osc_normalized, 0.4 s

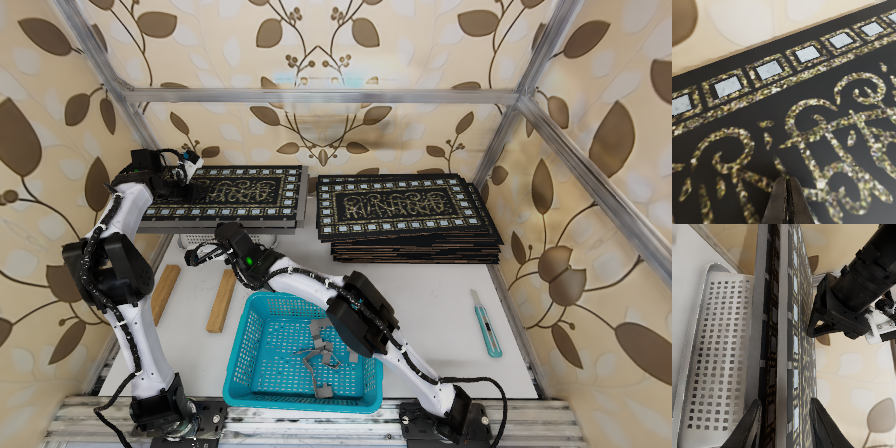R 414 263 193, 73 63 -27, 35 1 94, 33. L 582 367 189, 66 -35 -67, -46 -89 1, 0. Camera -56 -58 798, 64 1 -77, 1 -100 -1

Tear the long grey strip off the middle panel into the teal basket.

[-0.004, 0.003, 0.005, 0.000, 0.000, 0.000, 0.30, -0.002, -0.001, 0.000, 0.002, -0.003, 0.005, 1.00]
